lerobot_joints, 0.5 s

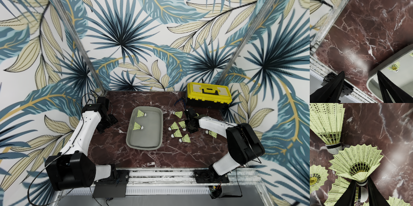R joints 19 97 52 -31 13 89, 322 -232 24, 29 -12 -95, -92 -32 -24, 25. L joints 5 81 70 -72 -6 -39, 261 344 159, 12 11 -99, 70 -72 0, 73. Camera -43 58 798, 62 -2 -78, -1 -100 2
{"right_j1.pos": 18.8, "right_j2.pos": 97.2, "right_j3.pos": 52.1, "right_j4.pos": -30.5, "right_j5.pos": 12.6, "right_j6.pos": 88.9, "right_grip.pos": 27, "left_j1.pos": 4.8, "left_j2.pos": 81.0, "left_j3.pos": 70.5, "left_j4.pos": -71.8, "left_j5.pos": -5.5, "left_j6.pos": -39.0, "left_grip.pos": 77}

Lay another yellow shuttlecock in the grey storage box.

{"right_j1.pos": 19.0, "right_j2.pos": 90.5, "right_j3.pos": 63.0, "right_j4.pos": -47.8, "right_j5.pos": 10.2, "right_j6.pos": 76.3, "right_grip.pos": 13, "left_j1.pos": 4.8, "left_j2.pos": 81.0, "left_j3.pos": 70.5, "left_j4.pos": -71.8, "left_j5.pos": -5.5, "left_j6.pos": -39.0, "left_grip.pos": 78}
